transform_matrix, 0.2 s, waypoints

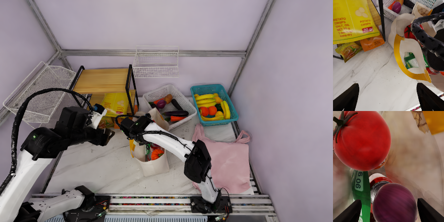R 280 -15 176, 44 -24 -87, 3 -96 28, 79. L 235 192 319, 61 -25 -75, -39 -92 -1, 79. Camera -108 -78 883, 63 0 -78, 0 -100 1
right matrix: 0.898 0.033 0.439 0.280 0.152 -0.959 -0.237 -0.015 0.414 0.280 -0.866 0.176; gripper: 0.079
left matrix: 0.694 -0.389 0.606 0.235 -0.298 -0.921 -0.250 0.192 0.656 -0.007 -0.755 0.319; gripper: 0.079

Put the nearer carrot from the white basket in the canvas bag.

right matrix: 0.899 0.033 0.436 0.280 0.153 -0.957 -0.245 -0.017 0.409 0.287 -0.866 0.176; gripper: 0.080
left matrix: 0.693 -0.389 0.607 0.235 -0.298 -0.921 -0.250 0.192 0.657 -0.008 -0.754 0.319; gripper: 0.080
